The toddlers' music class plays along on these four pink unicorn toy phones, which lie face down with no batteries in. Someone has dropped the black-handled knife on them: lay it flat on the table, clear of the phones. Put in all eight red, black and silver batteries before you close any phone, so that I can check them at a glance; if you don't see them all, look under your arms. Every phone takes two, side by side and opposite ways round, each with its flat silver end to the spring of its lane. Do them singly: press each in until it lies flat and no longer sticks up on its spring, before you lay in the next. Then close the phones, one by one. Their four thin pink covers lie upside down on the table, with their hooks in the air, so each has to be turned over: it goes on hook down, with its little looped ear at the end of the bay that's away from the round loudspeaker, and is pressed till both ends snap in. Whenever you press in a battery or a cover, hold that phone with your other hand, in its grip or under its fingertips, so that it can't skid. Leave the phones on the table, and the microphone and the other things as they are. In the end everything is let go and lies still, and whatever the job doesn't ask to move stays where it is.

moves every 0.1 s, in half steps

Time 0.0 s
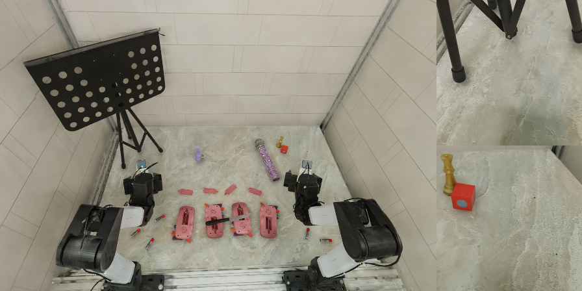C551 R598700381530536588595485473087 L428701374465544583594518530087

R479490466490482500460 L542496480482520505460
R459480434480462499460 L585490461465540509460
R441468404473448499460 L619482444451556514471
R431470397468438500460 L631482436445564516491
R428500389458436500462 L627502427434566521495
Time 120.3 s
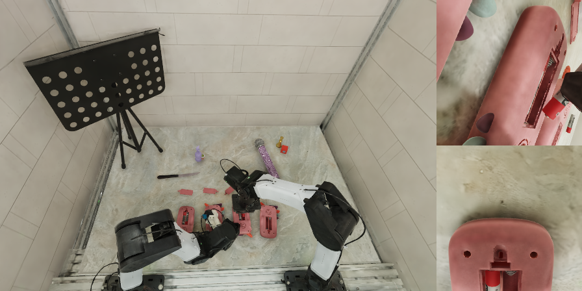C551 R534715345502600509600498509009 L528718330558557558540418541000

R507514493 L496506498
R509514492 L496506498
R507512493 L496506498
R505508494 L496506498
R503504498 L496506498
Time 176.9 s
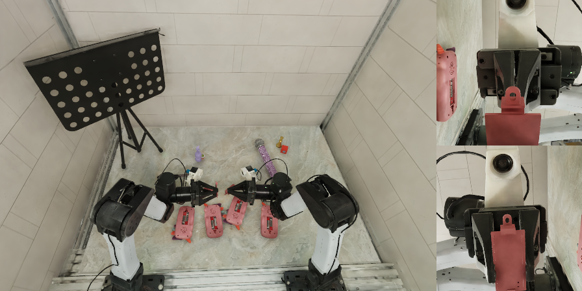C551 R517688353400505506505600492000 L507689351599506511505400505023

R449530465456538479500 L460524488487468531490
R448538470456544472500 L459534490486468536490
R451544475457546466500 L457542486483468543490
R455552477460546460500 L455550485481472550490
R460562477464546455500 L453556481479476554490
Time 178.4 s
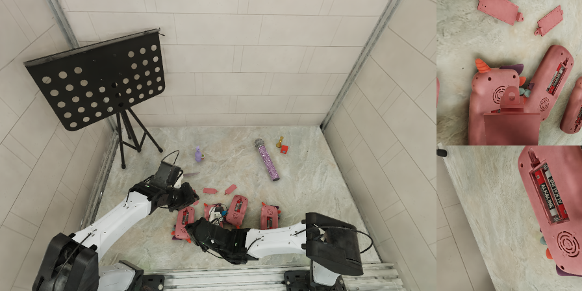C551 R480701323435558548544581462000 L485693344551582526580443522023

R502578528506520484500 L438544453472530573490
R500570524503516491500 L438538453472534573490
R496556519503512498500 L438536453473538570490
R494544516503508501500 L439534454472540568490
R497530514501508502500 L447542454473536560490
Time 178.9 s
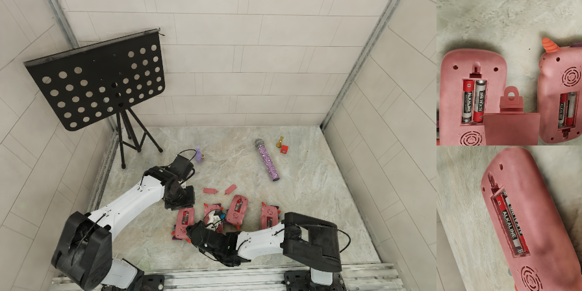C551 R480710325440561552547579461000 L479697340523597510597476510023

R501524512500508500500 L454546459478532552490
R505522511501508497500 L466552461481524540490
R507526510501508497500 L477552470486516529490
R507536510499506496500 L483554475489510520490
R508546509499506496500 L484558477490506514490
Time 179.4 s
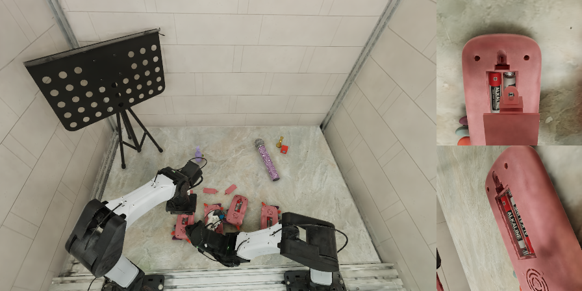C551 R479710326439559553544581462000 L477704337505600501600495497023

R510552508498506494500 L488552482491502511490
R510548508499506496500 L489546488492502510490
R513544505501506497500 L490532490494502509490
R519542504499504496500 L488526486494502509490
R519534504499504496500 L488520482493502507490
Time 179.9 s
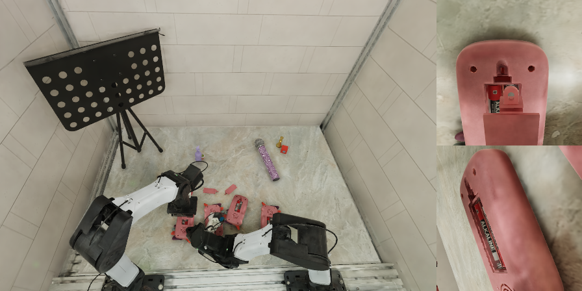C551 R479716326440559554545580461000 L477709337503600501600497496023

R515526504 L488518482491502508490
R511524505 L486518480491502508490
R513526505499504496500 L486516480491502508490
R515526504498504494500 L488514482491502508490
R515524504498504494500 L488510486493500507490
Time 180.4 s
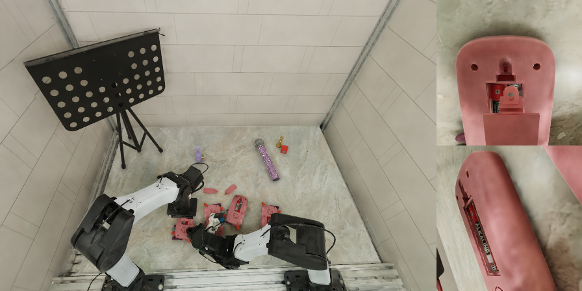C551 R480717326440559554544581461000 L476711336501600500600499496023

R512518504498504494500 L492504491
R511518502498502494500 L494502495
R510518500498502494500 L497500495
R512516499498502494500
R511516498498500494500
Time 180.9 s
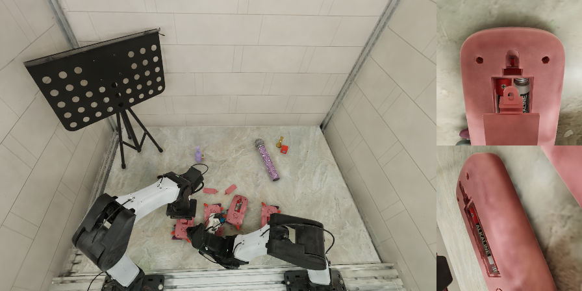C551 R479717326440558555543582461000 L475711335500600498600500495023

R511516498499500491500
R511516498500500493500
R511516498499500491500
R511516498500500493500
R509514499498500494500
R509512499
R509512499 L503514501
R508512497 L502528499499498498490
R508512497 L503526501
R508512497 L506516505
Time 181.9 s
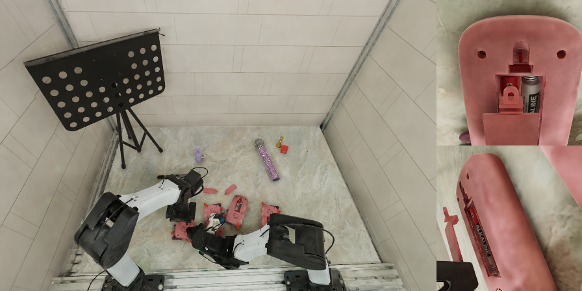C551 R479717326440558555543582461000 L474714333498600495600502495023

R508512497 L508504512504498495490
R508512497 L508500512504498495490
R508512497 L507512507
R508512497 L507522507
R508512497 L505522504
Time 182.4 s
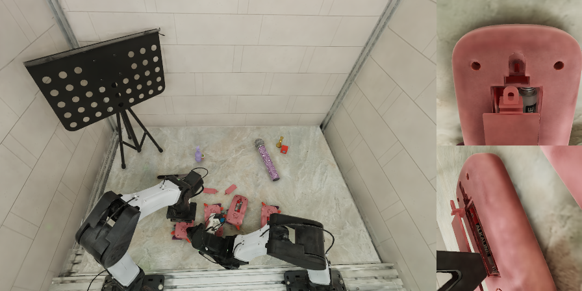C551 R479717326440558555543582461000 L474716333499600496600501495023

R508512497 L505514507
R508512497 L508504512505498497490
R508512497 L508502512505498497490
R508512497 L508502512505498497490
R508512497 L509502513505498497490
R508512497 L508502512505498497490
R508512497 L506502513505498497490
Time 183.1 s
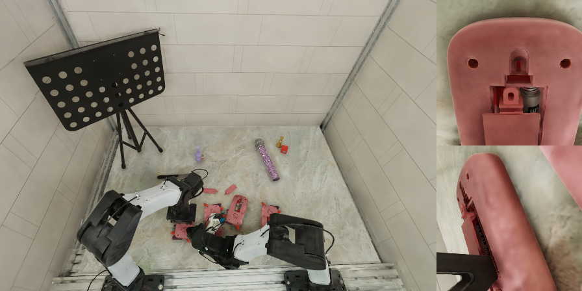C551 R480717326440558555542582461000 L474717332499600495600501496023

R508512497 L506502513
R508512497 L504502512
R508512497 L504502512
R508512497 L502480506502500499490
R508512497 L499460498500500500490
R508512497 L499456498
R508512497 L499454498
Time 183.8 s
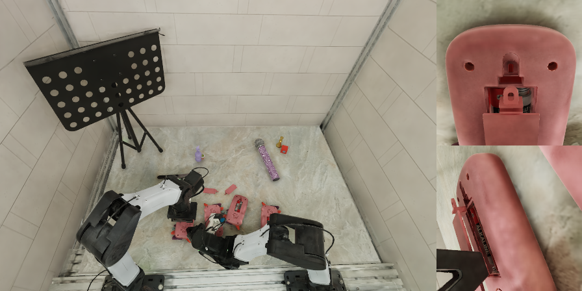C551 R480717326440558555542582461000 L475715334500600496600500496023

R508512497 L495460496
R508512497 L493466493
R508512497 L494472495499500503490
R508512497 L495476496
R508512497 L496480501503500501490
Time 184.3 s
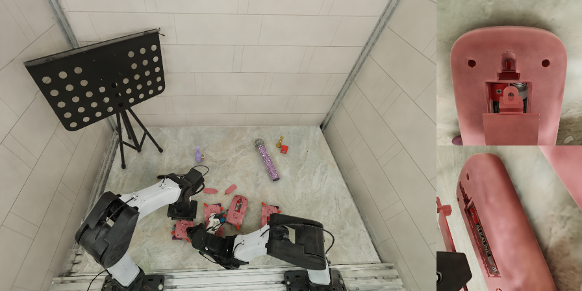C551 R480717326440558555542582461000 L476714334500600497600500496023

R508512497 L496484505
R508512497 L498484504
R508512497 L496484501
R508512497 L494484499
R508512497 L494484499
R508512497 L494484499
R508512497 L494484499
R508512497 L496484498
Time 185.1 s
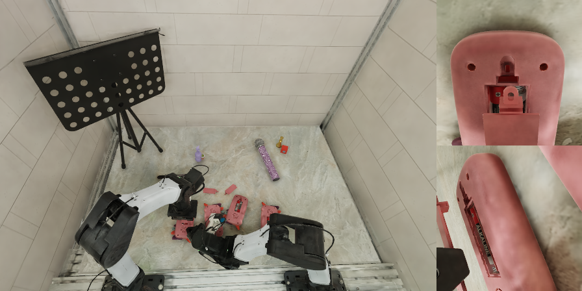C551 R480717326440558555542582461000 L476713335500600498600500496023

R508512497 L496484498
R508512497 L498488497
R508512497 L498494497
R508512497
R508512497
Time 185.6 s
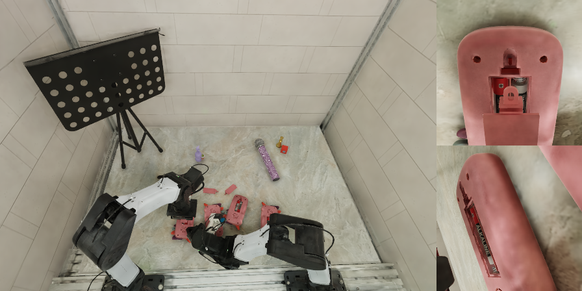C551 R480717326440558555542582461000 L475711334500600498600500496023

R508512497
R508512497
R508512497
R508512497 L498514501
R508512497 L497528502501500502490
R508512497 L496528501
R508512497 L496526498
R508512497 L496520498
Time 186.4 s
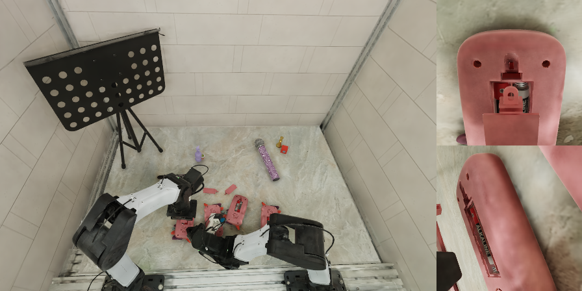C551 R480717326440558555542582461000 L475712335500600499600500496023

R508512497 L496518498
R508512497 L497530495
R508512497 L495540493
R508512497 L495536493
R508512497 L498524497
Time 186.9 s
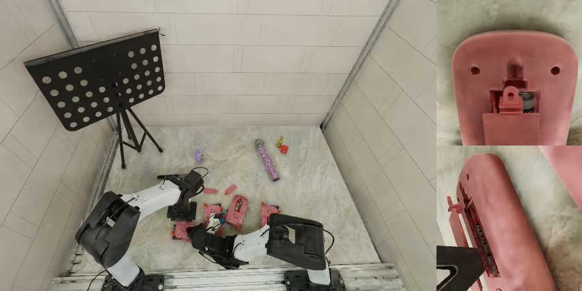C551 R480717326440558555542582461000 L475716334499600498600501496023

R508512497 L501514502
R508512497 L500512500
R508512497 L498512497
R508512497 L497508495
R508512497 L497504495
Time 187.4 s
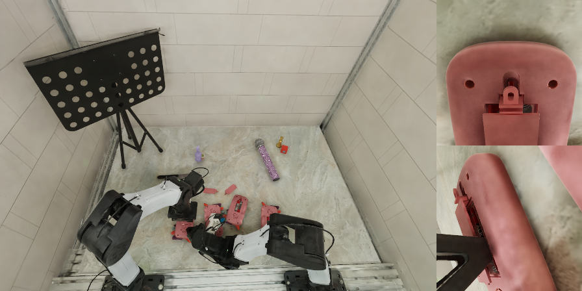C551 R480717326440558555542582461000 L475717335500600499600500496023

R508512497 L497502495
R508512497 L497502495
R508512497 L498502497
R508512497 L498500497
R508512497 L499500496
R508512497 L499500496
R508512497 L499500496
R508512497 L498500497
R508512497 L498500497
R508512497 L499500496
R508512497 L499500496
R508512497 L498500497
R508512497
R508512497 L499500496
R508512497
R508512497
R508512497
R508512497
R508512497 L498500497498500501518
R508512497 L498500497500500500518
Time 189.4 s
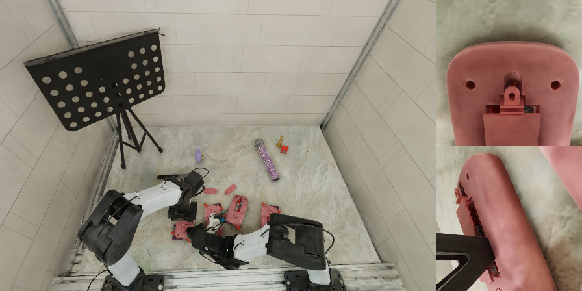C551 R480717326440558555542582461000 L475718335499600499600501496024

R508512497 L498500497500500500516
R508512497 L506498508
R508512497 L507498510
R508512497 L507498510
R508512497 L505474511
R508512497 L505452511
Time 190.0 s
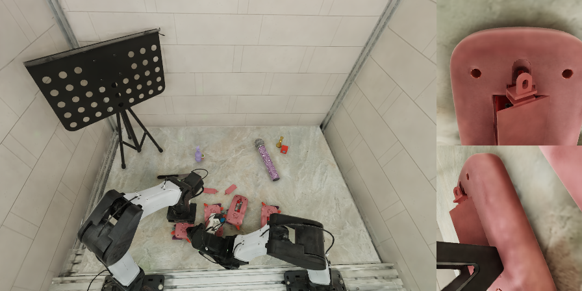C551 R480717326440558555542582461000 L474718333498600496600502496040

R508512497 L508450522
R508512497 L512452538507500495500
R508512497 L509468535505500494467
R508512497 L506482523503500498467
R508512497 L502492511502500499484
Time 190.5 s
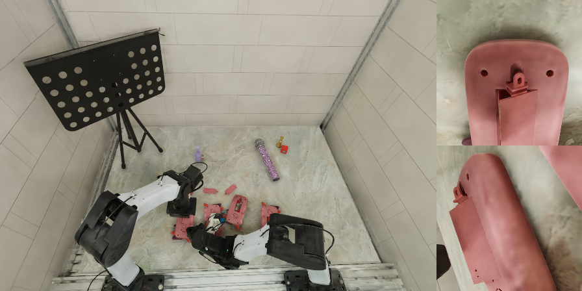C551 R480717326440558555542582461000 L475712336499600498600501497005

R508512497 L507494510
R508512497 L506494513
R508512497 L508494512
R508512497 L508508512
R508512497 L506524508
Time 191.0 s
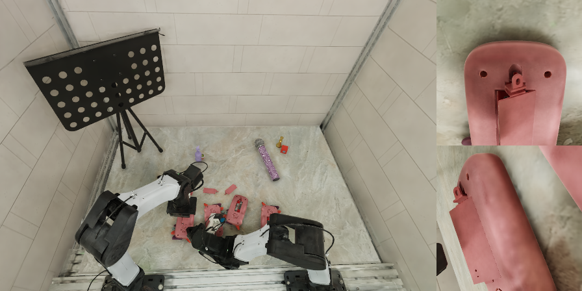C551 R480717326440558555542582461000 L475712337499600498600501497005

R508512497 L502524506
R508512497 L501518504
R508512497 L501510502
R508512497 L500508500
R508512497 L499514498
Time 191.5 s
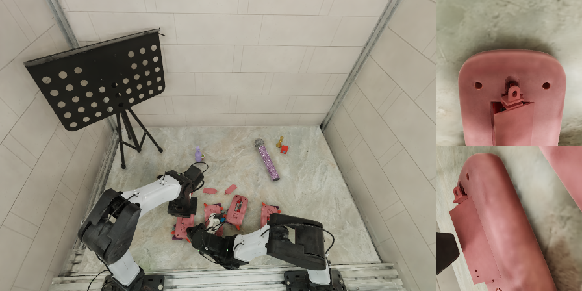C551 R480717326440558555542582461000 L475714338500600498600500496005

R508512497 L499520498
R508512497 L499524498
R508512497 L500524500
R508512497 L500516500
R508512497 L500510500
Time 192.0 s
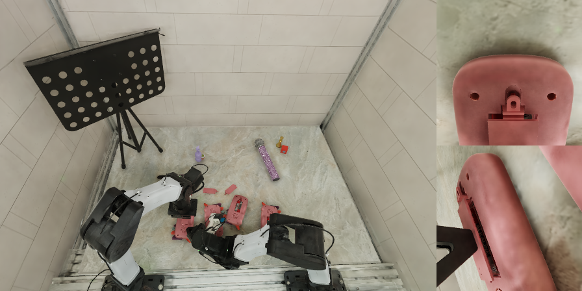C551 R480717326440558555542582461000 L475716337500600498600500496005

R508512497 L498514497498502501500
R508512497 L494522492497502502500
R508512497 L492528488493500505500
R508512497 L490532485493500505500
R508512497 L489532484492500506500
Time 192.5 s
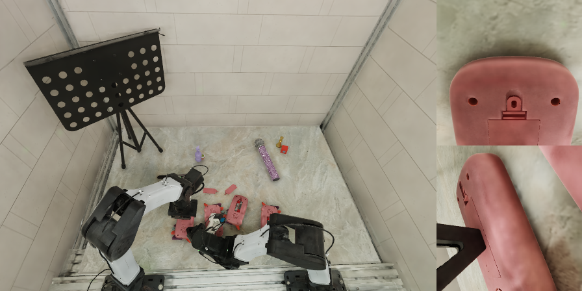C551 R480717326440558555542582461000 L475718337499600497600501496005

R508512497 L488538479490500507500
R508512497 L486538480490500507500
R508512497 L486538480490500507500
R508512497 L486538480490500507500
R508512497 L486538480490500507500
R508512497 L486538480490500507500
R508512497 L486538480490500507500
R508512497 L488538479490500507500
R508512497 L486538480490500507500
R508512497 L493498490495500503500
R508512497 L500460500500500500500
R503504498499500498500 L500450500
R500496500500500500500 L502444503502498499500
R488474504502500511500 L501450509503484498500
R478452508505500518500 L499458513502470499500
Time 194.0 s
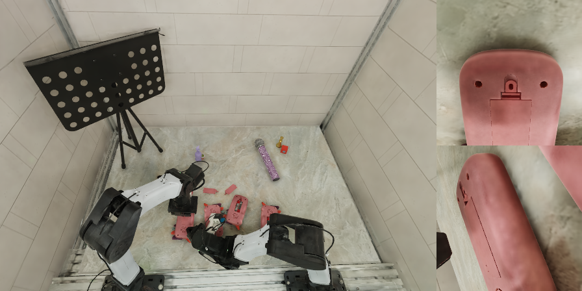C551 R480717326440558555542582461000 L476712338499600497600501496005

R485438506502500513500 L495466525502446499540
R493428505502500506500 L495470535502426499540
R503416508498496508500 L495480545500406500524
R509408513495494513500 L495488549498394501500
R509398523490486528540 L495494549497386502500
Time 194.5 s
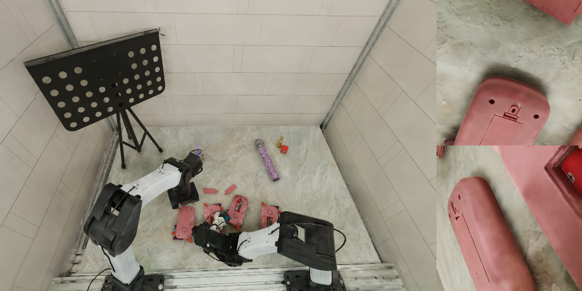C551 R486717327446565553549576457007 L475707347501600499590500543047

R507390527488480540540 L495492549498382501500
R506386530490472553537 L494492551498380501500
R502384530494466562513 L494492551498380501500
R504386531501462568507 L494498551498388501500
R507388534506460569500 L494506551497396502500
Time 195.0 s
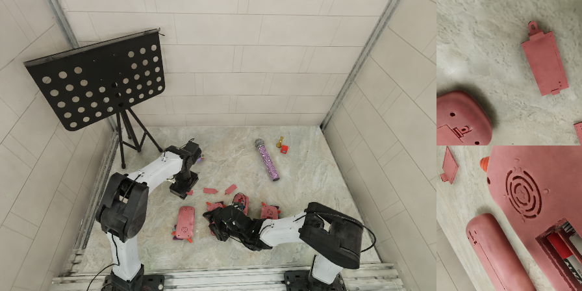C551 R499712334432562539540576450051 L475706359502600500542499591047

R509384535516458569500 L494520551496414501500
R512378535523456569500 L493532553496432501500
R512372535533454569500 L494526533497456502500
R507360534544452571500 L497514517498474501500
R508358533555448569500 L501500504500484500500
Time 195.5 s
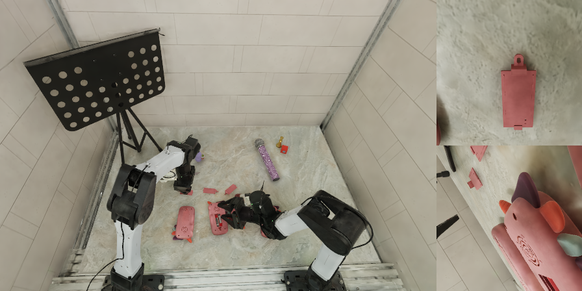C551 R511710343415545528527582450051 L474711366501600498511502599047

R514356531563446566500 L501496504500490500500
R519354531569444562500 L502496503500494500500
R525358526576444557500 L502496503
R528358527584440551500 L499500498
R535364527589438545500 L498502497
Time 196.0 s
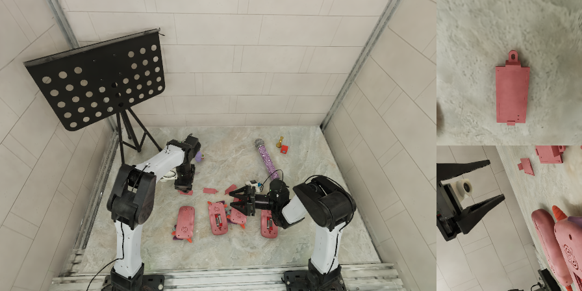C551 R521703353403518515513593467051 L475710367502600500508500600047

R520380511580448535500 L497504495
R503398491566460525500 L498504497
R491418477553470517500
R489428481546478514500
R490432490546484514500
